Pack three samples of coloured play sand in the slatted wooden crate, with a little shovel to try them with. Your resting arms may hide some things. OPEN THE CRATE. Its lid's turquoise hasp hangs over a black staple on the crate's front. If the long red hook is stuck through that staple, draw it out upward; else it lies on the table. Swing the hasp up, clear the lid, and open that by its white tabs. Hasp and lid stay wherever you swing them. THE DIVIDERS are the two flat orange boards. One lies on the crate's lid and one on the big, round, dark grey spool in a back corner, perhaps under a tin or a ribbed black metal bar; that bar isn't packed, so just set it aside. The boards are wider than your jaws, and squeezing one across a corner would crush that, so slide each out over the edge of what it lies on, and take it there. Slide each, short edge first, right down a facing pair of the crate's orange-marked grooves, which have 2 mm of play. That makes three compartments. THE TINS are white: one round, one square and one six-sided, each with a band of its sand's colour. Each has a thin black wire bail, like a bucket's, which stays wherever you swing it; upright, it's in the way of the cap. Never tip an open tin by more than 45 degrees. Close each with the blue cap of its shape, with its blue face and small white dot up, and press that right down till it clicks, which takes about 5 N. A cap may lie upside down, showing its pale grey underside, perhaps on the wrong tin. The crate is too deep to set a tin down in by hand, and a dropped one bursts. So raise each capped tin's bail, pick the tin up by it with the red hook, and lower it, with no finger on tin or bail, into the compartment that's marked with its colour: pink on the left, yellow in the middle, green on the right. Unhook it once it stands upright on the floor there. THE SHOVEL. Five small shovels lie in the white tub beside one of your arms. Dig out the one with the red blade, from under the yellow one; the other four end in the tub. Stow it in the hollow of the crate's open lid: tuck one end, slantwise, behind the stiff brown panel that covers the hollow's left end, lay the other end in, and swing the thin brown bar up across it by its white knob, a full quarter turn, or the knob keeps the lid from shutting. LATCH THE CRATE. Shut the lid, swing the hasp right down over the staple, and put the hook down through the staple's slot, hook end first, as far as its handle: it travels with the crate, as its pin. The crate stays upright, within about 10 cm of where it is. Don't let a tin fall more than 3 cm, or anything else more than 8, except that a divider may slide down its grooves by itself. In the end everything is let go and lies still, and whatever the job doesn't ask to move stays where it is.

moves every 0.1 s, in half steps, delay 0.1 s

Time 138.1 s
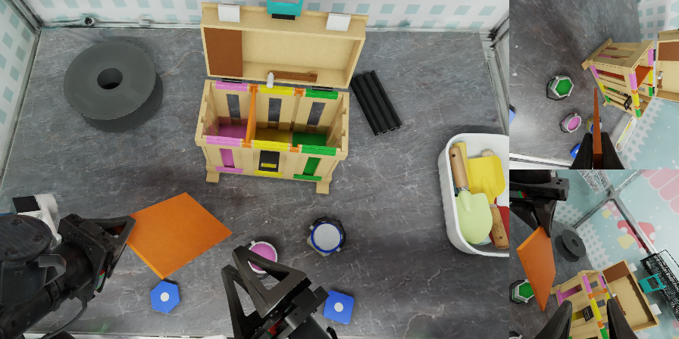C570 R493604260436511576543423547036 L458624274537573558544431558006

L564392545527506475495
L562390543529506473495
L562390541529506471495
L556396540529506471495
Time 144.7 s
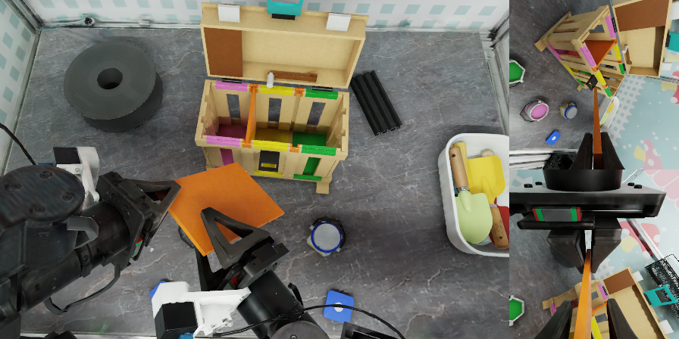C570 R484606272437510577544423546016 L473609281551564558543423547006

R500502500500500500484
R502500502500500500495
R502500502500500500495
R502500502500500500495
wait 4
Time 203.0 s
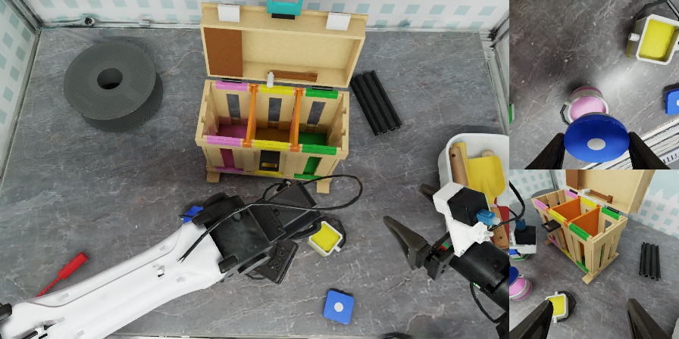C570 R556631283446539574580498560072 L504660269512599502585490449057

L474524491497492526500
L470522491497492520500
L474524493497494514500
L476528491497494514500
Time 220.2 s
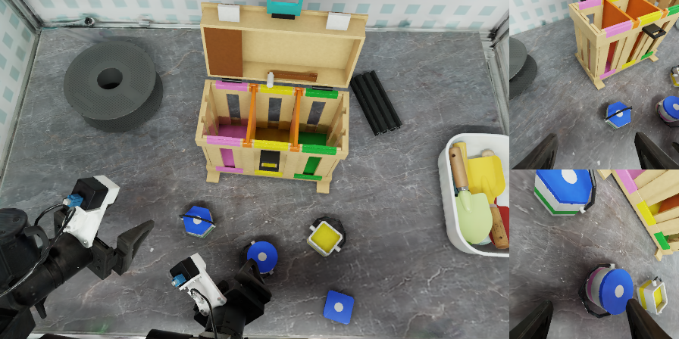C570 R492668260513570570571444543072 L448638284551555566580496440072

R528496499505502482500 L494456510528514489500
R524496499507500484500 L498458508526512491500
R524500499505500484500 L498460508524512493500
R522502499505500486500 L498462508524510493500
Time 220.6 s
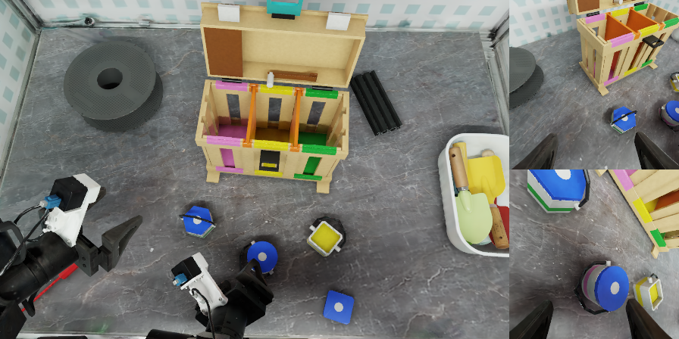C570 R494667260516570570570442542072 L445636285555549568579497439072

R516502499503500488500 L494464508522508493500
R510500500504500492500 L496464508522508495500
R504500500 L498466508520508495500
R500498502 L504468506518508497500
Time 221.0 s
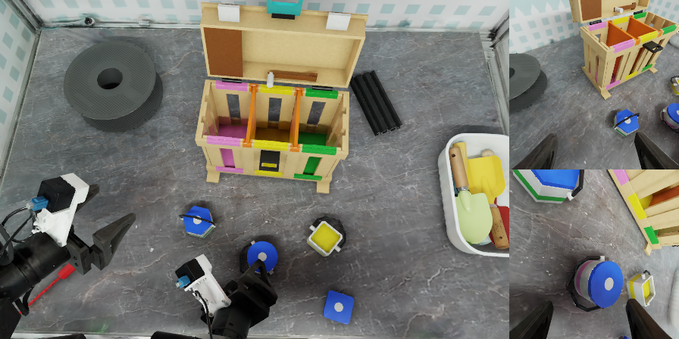C570 R496668260520567571566437541072 L443634285556545570579497438072

L506472506516508497500
L506476506514506499500
L506476506512504499500
L504478506512504499500
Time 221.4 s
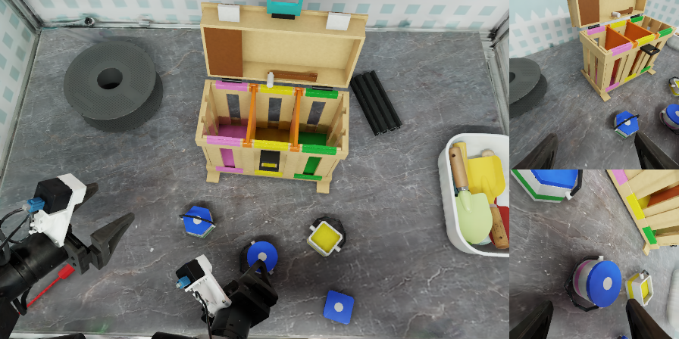C570 R496668260520567572566437541072 L443633285557544570578498437072

L504480504510504498500
L504484504508504500500
L502488502
L500492500
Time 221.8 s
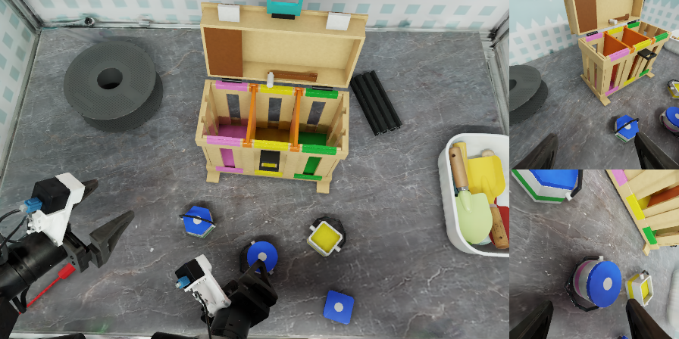C570 R496667260520567572566437541072 L444632286559541570577500436072

L500496500
L498496500
hold
hold
hold
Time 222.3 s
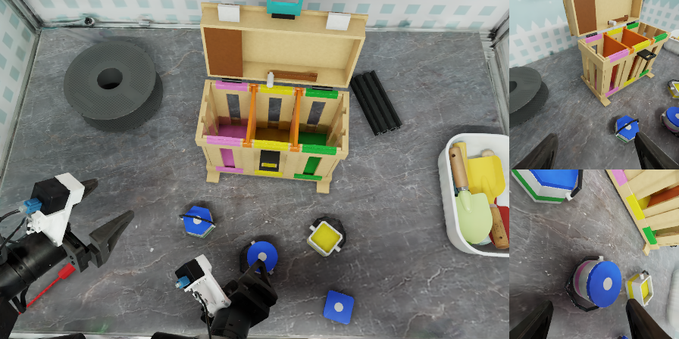C570 R496667260520567572566437541072 L444631286559540570576501436072

hold
hold
hold
hold
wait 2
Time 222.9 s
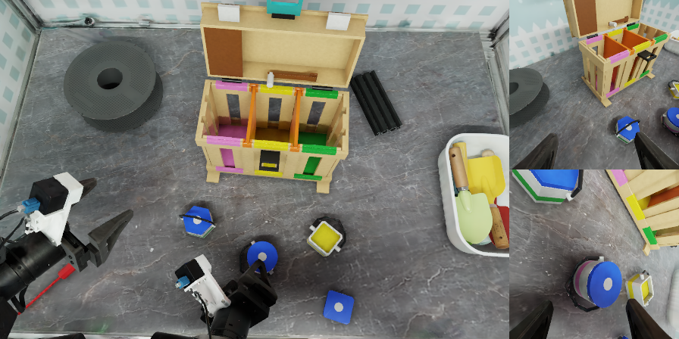C570 R496667260519567572566437541072 L443631286559540571577501436072

hold
R499512514500500504500
R497524528500502504500
R504532536
R516538537
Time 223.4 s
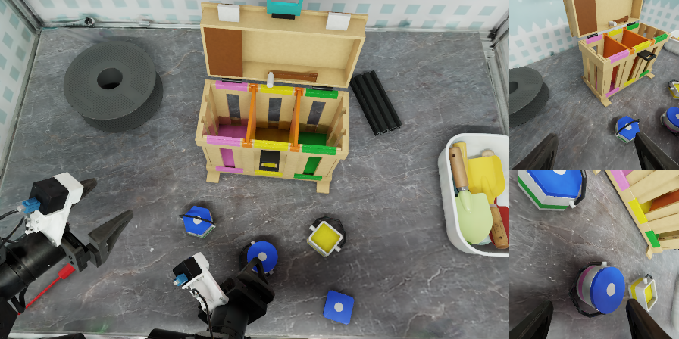C570 R494668263517567572569440540072 L443631286559540570577501436072

R529534527500502494500
R535524518500500492500
R531502511500500492500
R524480507500500492500
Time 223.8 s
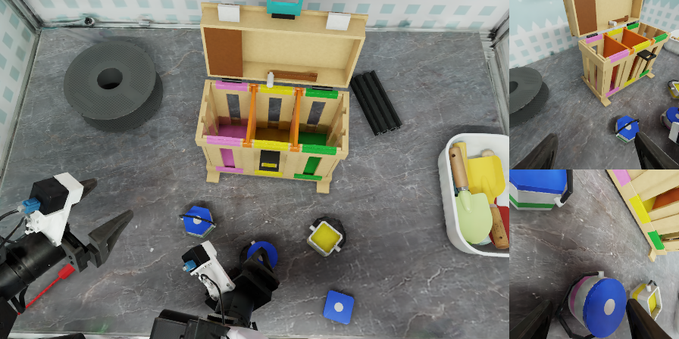C570 R498672266520567571567438540072 L443631286559540570577501436072

R518462507
R520450507
R521444511502500502500
R527444515
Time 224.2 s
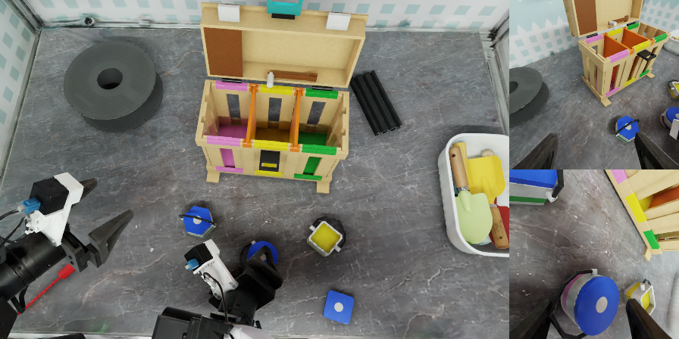C570 R499669267520568571567438541072 L443631286559540570577501436072

R533450519
R539458518
R543470518
R545478516
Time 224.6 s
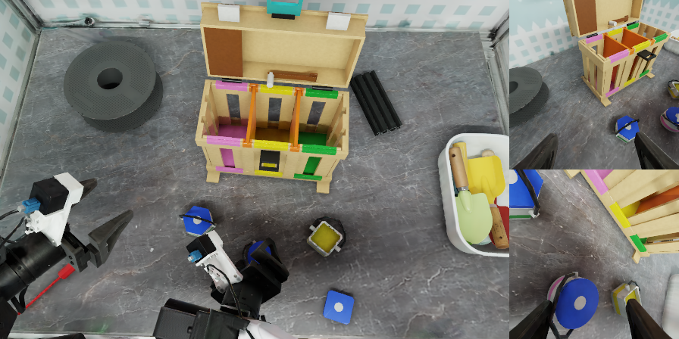C570 R501662269518568571568439540072 L443631286559540570577501436072

R541482514
R537486512
R531488511
R531488511
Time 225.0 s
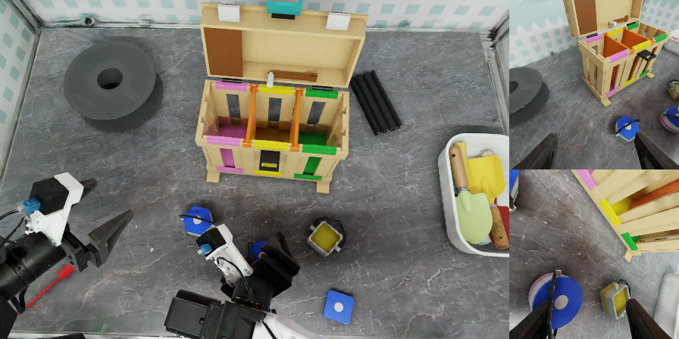C570 R505661271520568571567438541072 L443631286559540570577501436072

R529488511
R527488511
R518490509
R514492505
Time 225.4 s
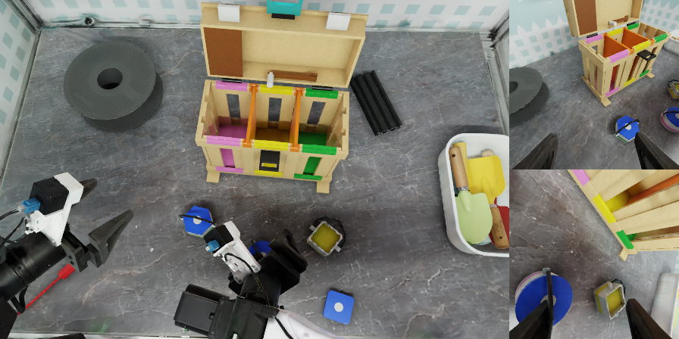C570 R508660272520568571566437541072 L443631286559540570577501436072

R510494504
R512494503
R512494503
R512494503
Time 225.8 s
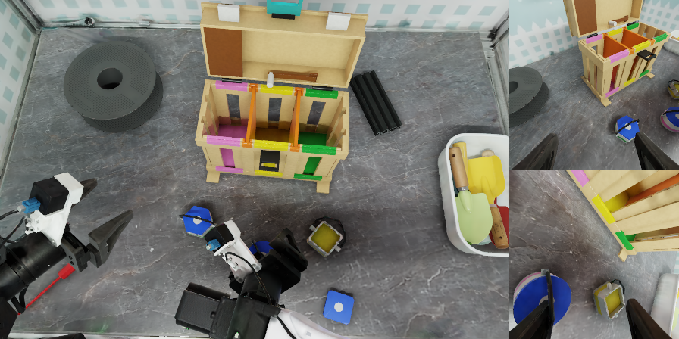C570 R508660272520568571566437541072 L443631286559540570577501436072

R510494504
R506494504
R502496502
hold
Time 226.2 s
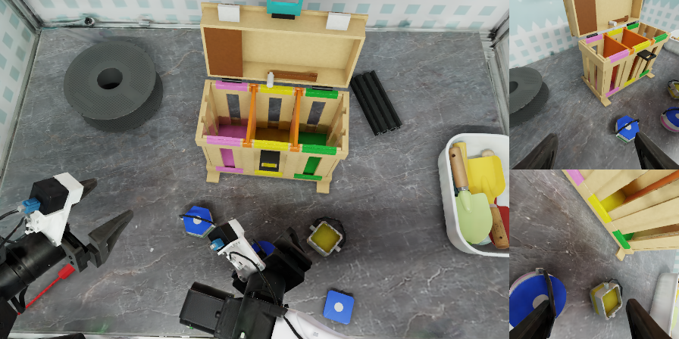C570 R509659273520567571567437540072 L443631286559540570577501436072

hold
hold
R495490480498502498500
R490478462498502496500
R484474451492498498500
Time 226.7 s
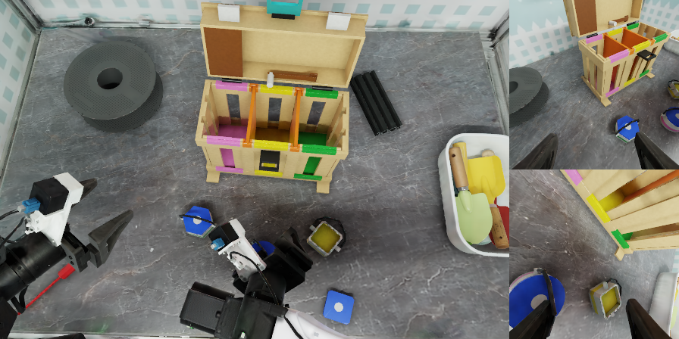C570 R510658272521567571567437540072 L443631286559540570577501436072

R475480443486494503500
R504504446472488501500
R524520449460482502500
R544526448452476502500
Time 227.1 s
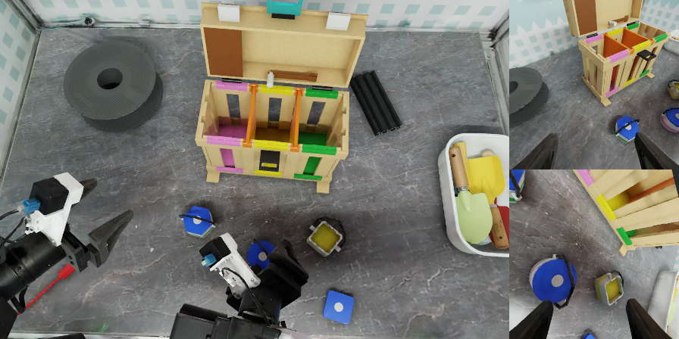C570 R509656265516572567565441548072 L443631286559540570577501436072

R548532446448470500500
R544538448446468500500
R540540446446466500500
R538540444446466500500
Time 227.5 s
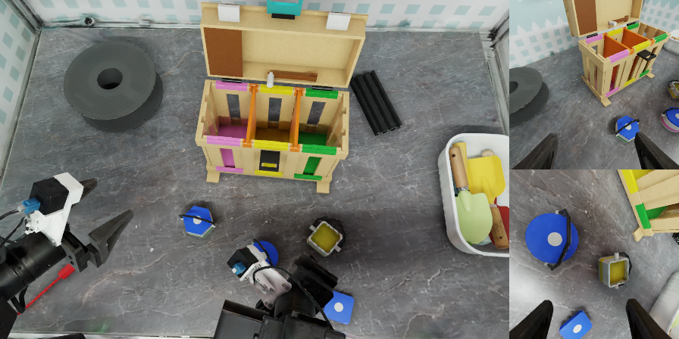C570 R519659259510585552558453567072 L443631286559540570577501436072

R538536444446466502500
R540534444446466502500
R540534444446466502500
R522526453458472502500
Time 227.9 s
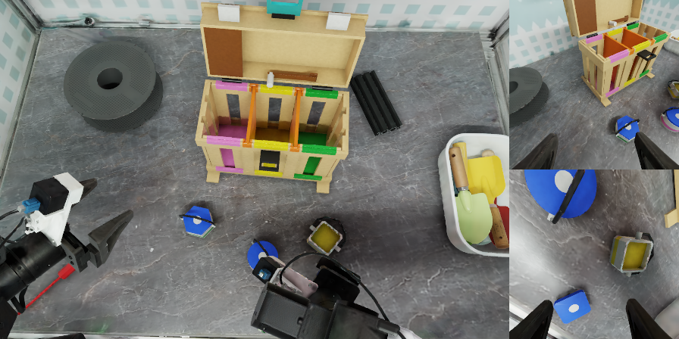C570 R529664254504595531548471583072 L443631286559540570577501436072

R518524455462472502500
R518522457464474502500
R526520459464478502500
R516514463470482501500
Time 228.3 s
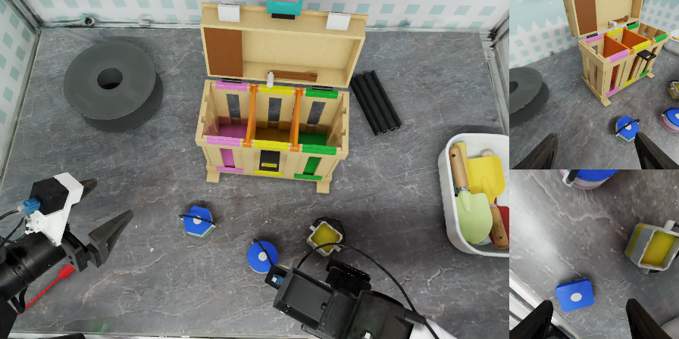C570 R533666251502598520540481590072 L443631286559540570577501436072

R512512465472484501500
R510514465474486501500
R515514467474488501500
R515512469476488501500
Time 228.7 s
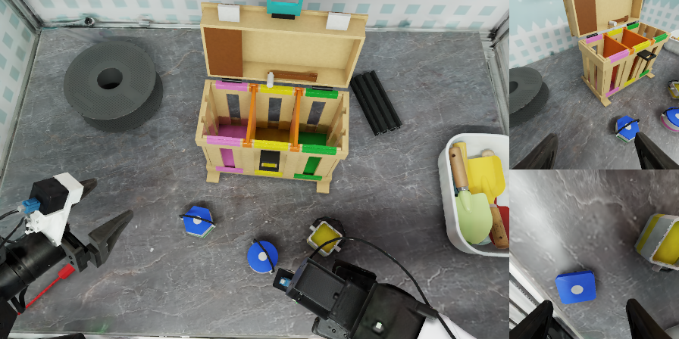C570 R536667250502599513536487592072 L443631286559540570577501436072

R513510469476488503500
R513510469478488503500
R511510469478490503500
R505506472480492501500
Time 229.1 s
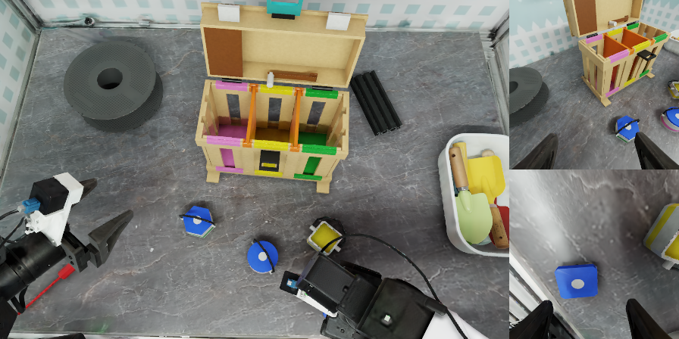C570 R538668248501600509533492594072 L443631286559540570577501436072

R499504476484494501500
R497504476486496503500
R495504478486496503500
R495504478486498503500
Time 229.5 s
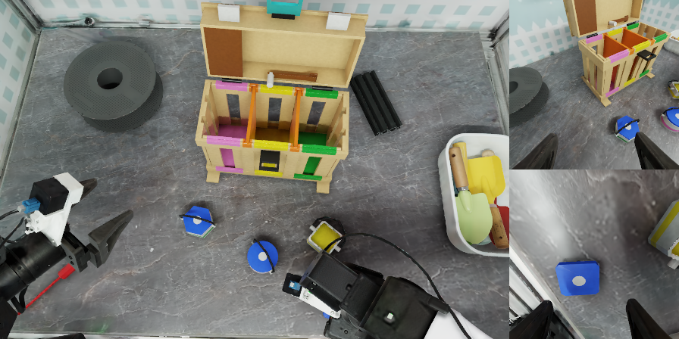C570 R539669248501600507532494595072 L443631286559540570577501436072

R497504482488498501500
R499504486492498500500
R500502492
hold
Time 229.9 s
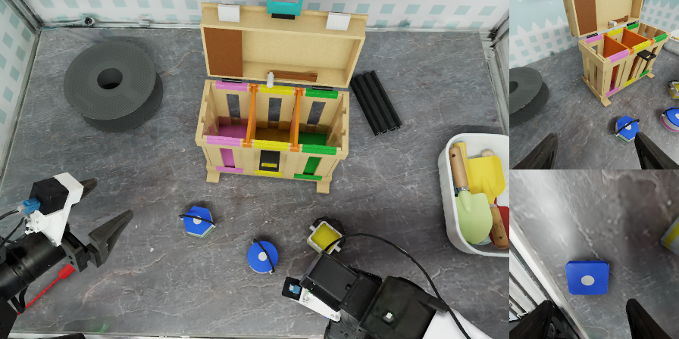C570 R538669246500600502531498595072 L443631286559540570577501436072

hold
hold
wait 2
R494516504
R490528506502500502500
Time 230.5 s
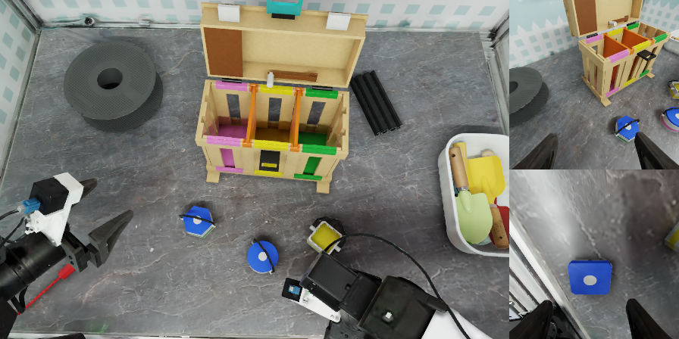C570 R538669245500600501530499595072 L443631286559540570577501436072

R490532508504500504500
R488528509504500506500
R486522511506500508500
R488522509504500506500
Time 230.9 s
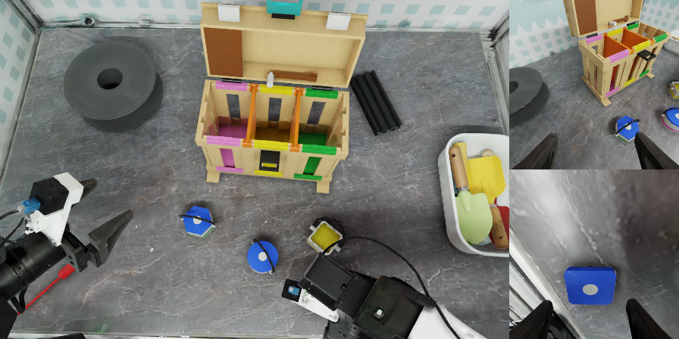C570 R539675245501600500530499595072 L443631286559540570577501436072

R490516508504500506500
R490514506
R492514506502500504500
R494516504
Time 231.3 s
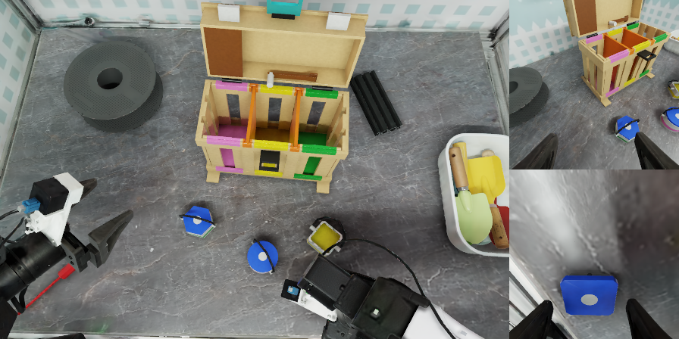C570 R539677245501600501530499595072 L443631286559540570577501436072

R496518502
R494512502502500502500
R492508504
R490502506
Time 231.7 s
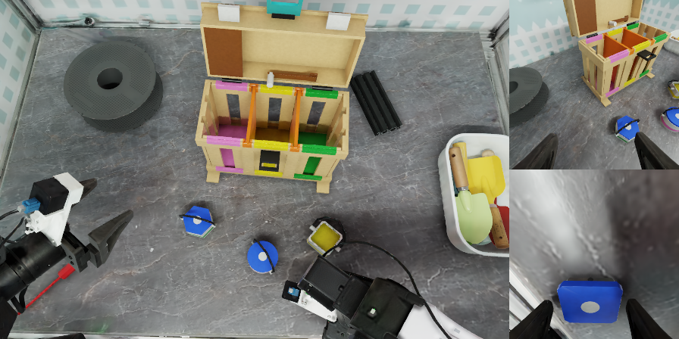C570 R539679244502600500530500595072 L443631286559540570577501436072

R492502506
R492500506
R492500506
R494500506
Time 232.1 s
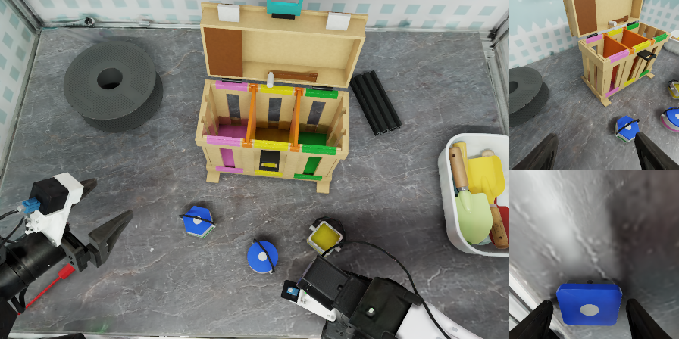C570 R539679245501600501530499595072 L443631286559540570577501436072

R496500504
hold
hold
hold
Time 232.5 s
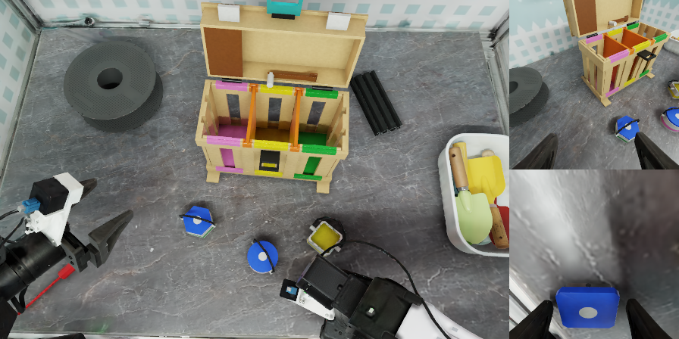C570 R538679245500600501530499595072 L443631286559540570577501436072

R500500500500500500494
R502500500500500500494
R502500500500500500488
R502500500500500500488
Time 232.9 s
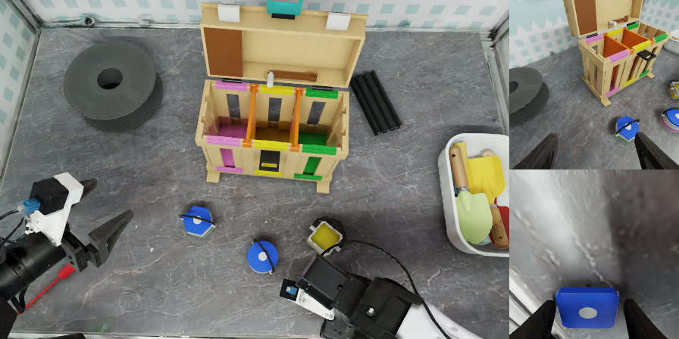C570 R538679245500600501530499595064 L443631286559540570577501436072

R500500500500500500488
R500500500500500500488
R500500500500500500488
R500500500500500500488
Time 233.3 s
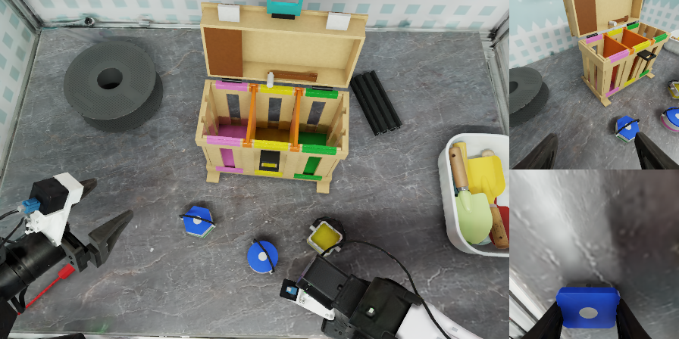C570 R538679245500600501530499595050 L443631286559540570577501436072

R500500500500500500494
R500500500500500500494
R500500500500500500494
R500500500500500500504
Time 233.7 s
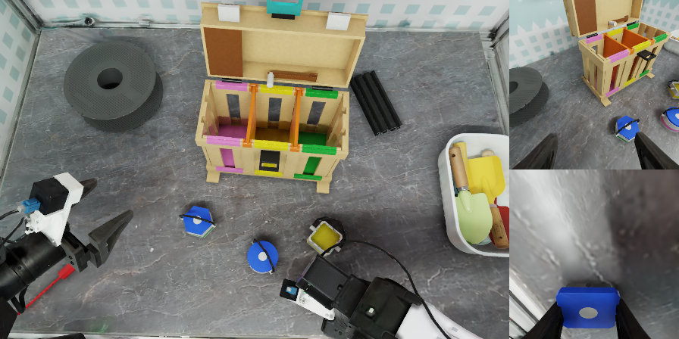C570 R538679245500600501530499595049 L443631286559540570577501436072

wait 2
R506470502498502496500
R512440501496504494500
R500412542498518496500
R488398583502532500500
R486420595500536500500
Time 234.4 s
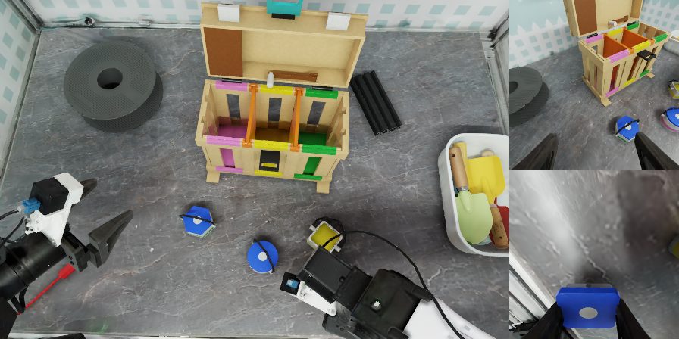C570 R537668252499600502538499592049 L443631286559540570577501436072

R492450584498532496500
R499470572496530494500
R502480546496522496500
R496490550498522498500
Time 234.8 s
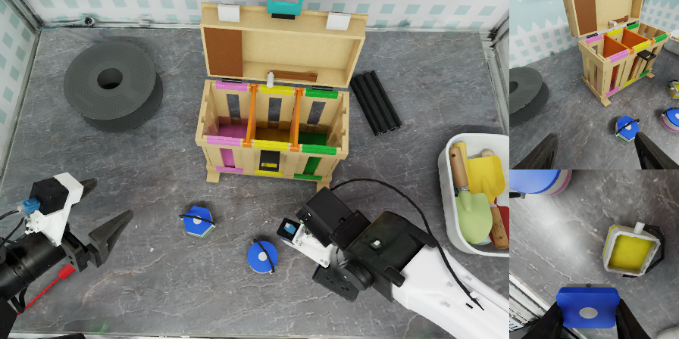C570 R535663266499600502553499585049 L443631286559540570577501436072

R494498550500522498500
R493502558500524498500
R491502556502522500500
R490498548504518502500
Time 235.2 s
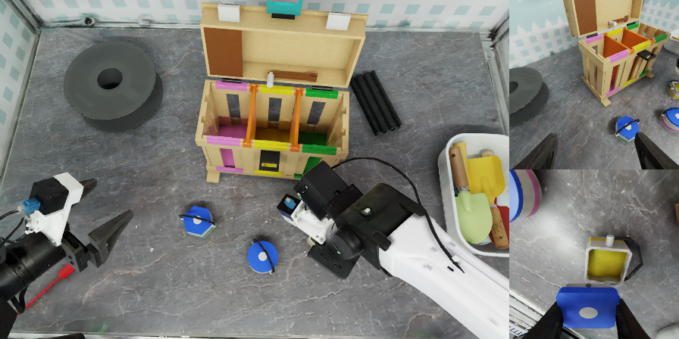C570 R534664272501600500561499579049 L443631286559540570577501436072

R492504534504512502500
R495510524504508502500
R497514518
R499516514
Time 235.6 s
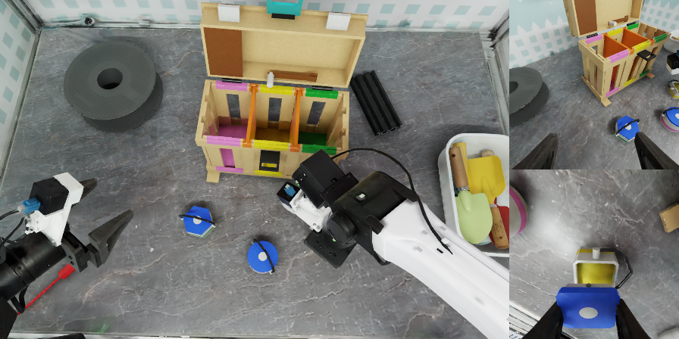C570 R533665276500600502564499577049 L443631286559540570577501436072

R500520510
R502524506
R502524508498504498500
R502516508
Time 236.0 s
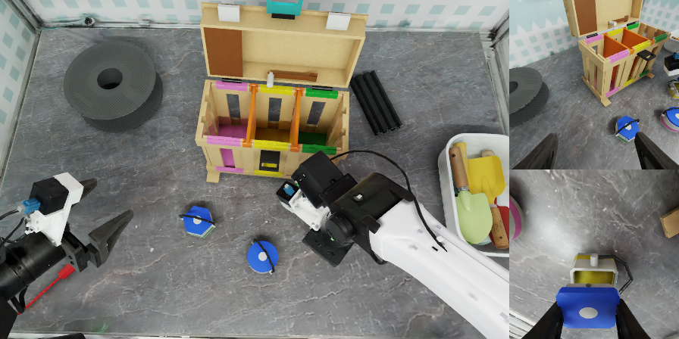C570 R533668276500600502564499577049 L443631286559540570577501436072

R502510508
R502504506
R500502506
R502502504
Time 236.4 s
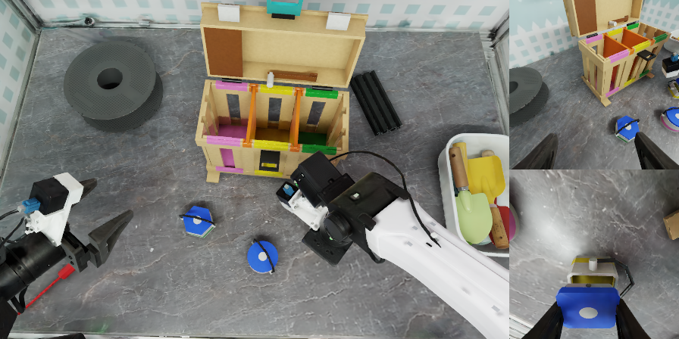C570 R533669276500600501564499576049 L443631286559540570577501436072

R502502504
R502502504
R500502504
hold
hold
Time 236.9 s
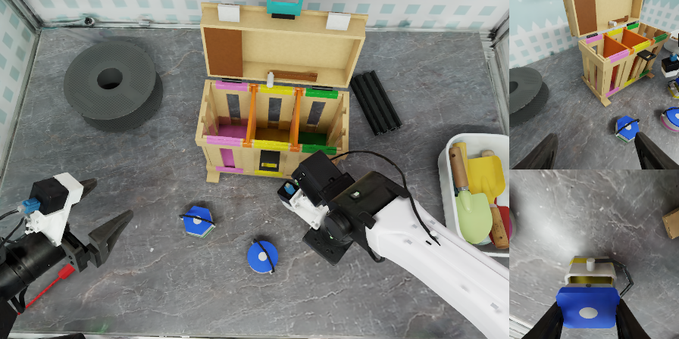C570 R534669276501600501565499576049 L443631286559540570577501436072

hold
hold
hold
hold
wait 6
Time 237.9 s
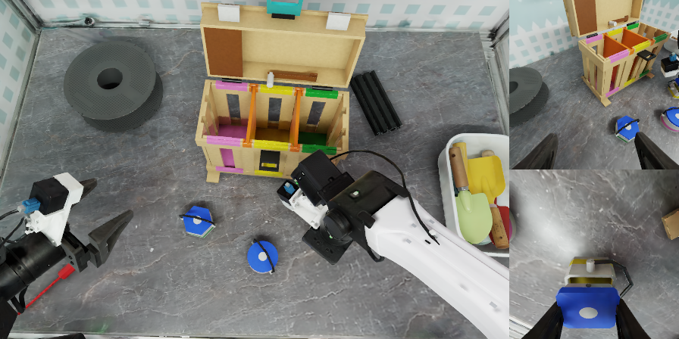C570 R533669277501600501565499576049 L443631286559540570577501436072

hold
R500506504
R498512506502498500500
R498518506
R498524504
R502528498
R506532494
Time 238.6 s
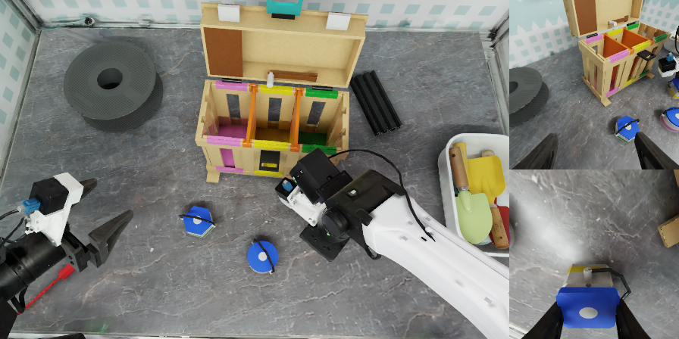C570 R532671279499600503565498576049 L443631286559540570577501436072

R508530490
R511534485
R513538481
R515542479496500496500
R515542479494500494500
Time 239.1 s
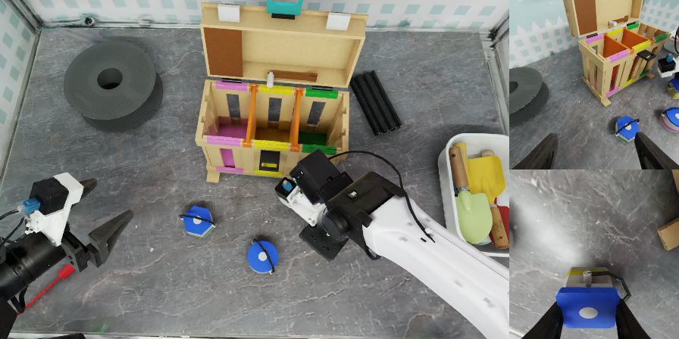C570 R532671279498600505566498576049 L443631286559540570577501436072

R515542479492498494500
R515542479492498492500
R515542479492498492500
R515542479492498492500
R515542479492498492500
R515542479492498492500
R515542479492498492500
R515542479492498492500
R513534481492498494500
R511526483494498494500
R509516488494498494500
R508508490496500496500
R504500494
R500492498500498498500
R504492494496498496500
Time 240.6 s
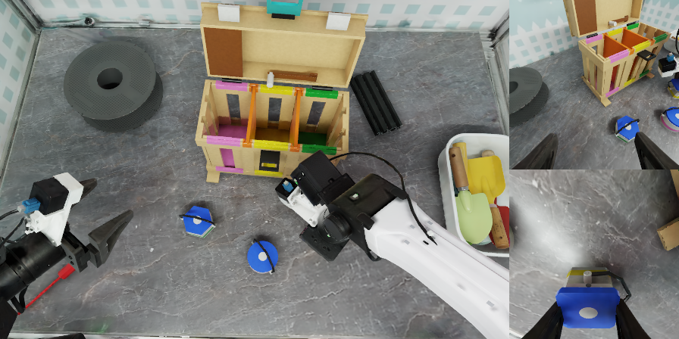C570 R532670279498600505566498575049 L443631286559540570577501436072

R509494488494498494500
R513498483492498492500
R515502483490498492500
R511502485492498494500
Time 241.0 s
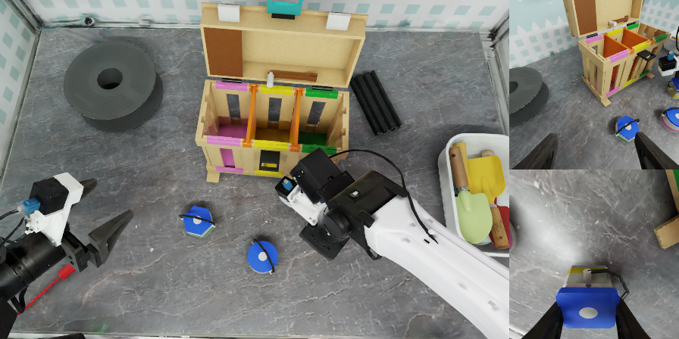C570 R532669278499600503566498575049 L443631286559540570577501436072

R510502490494498494500
R508502490496498496500
R508502492496498496500
R506502492
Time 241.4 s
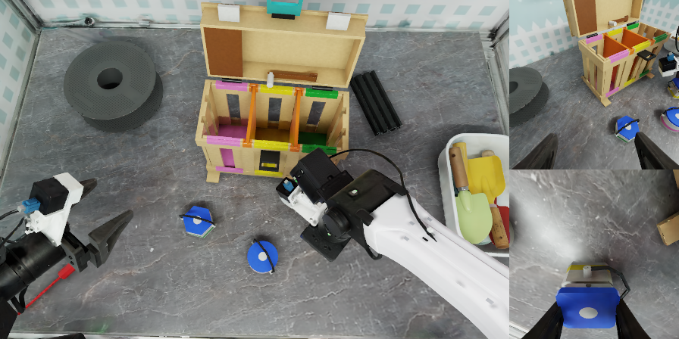C570 R533670278500600502566498575049 L443631286559540570577501436072

R506502492
R504502494
R502500496
hold
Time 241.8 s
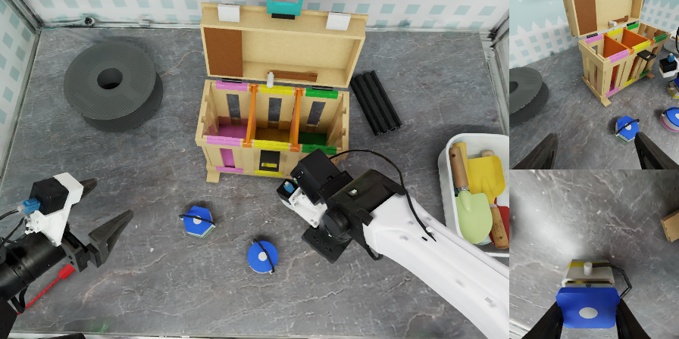C570 R534670277501600501565499576049 L443631286559540570577501436072

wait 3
R498504502502500502500
R496506504
R496514504
R496522504504500504500
R498528502
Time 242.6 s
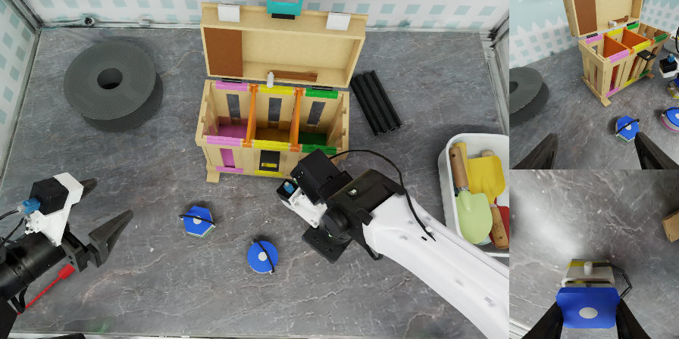C570 R533670278501600501565499576049 L443631286559540570577501436072

R500530500
R502530498
R504534494
R506538492498500498500
